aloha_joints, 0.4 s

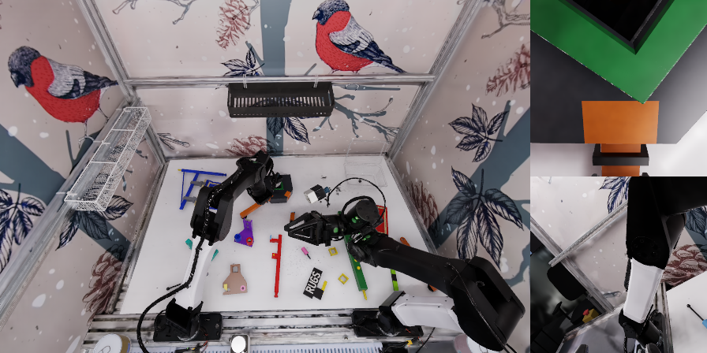R joints 35 72 33 51 -63 50, 171 -4 305, -15 98 11, 76 18 -63, 30. L joints -25 139 119 -61 4 28, 455 77 33, 12 -12 -99, -80 -60 -2, 18. Camera -126 65 876, 65 -1 -76, -2 -100 -1
[-0.437, 2.427, 2.073, -1.060, 0.073, 0.482, 0.20, 0.610, 1.262, 0.576, 0.888, -1.097, 0.871, 0.33]

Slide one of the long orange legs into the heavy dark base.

[-0.448, 2.439, 2.094, -0.947, 0.120, 0.472, 0.18, 0.610, 1.262, 0.576, 0.888, -1.097, 0.871, 0.34]
